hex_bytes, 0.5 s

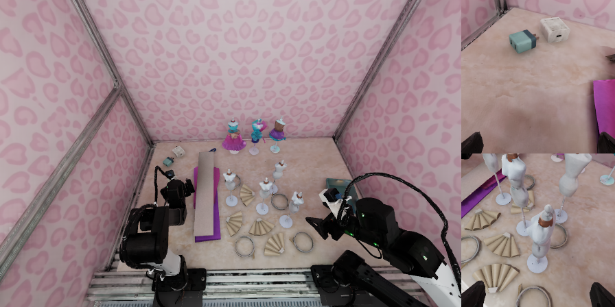R 281 632 265, -49 60 63, 79 1 61, 86. L -277 804 485, -28 46 84, 93 -8 35, 93. Camera 878, -2 77 64, 100 2 0

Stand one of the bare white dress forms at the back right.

7A9825AEB7EE947807169800800800800800800000
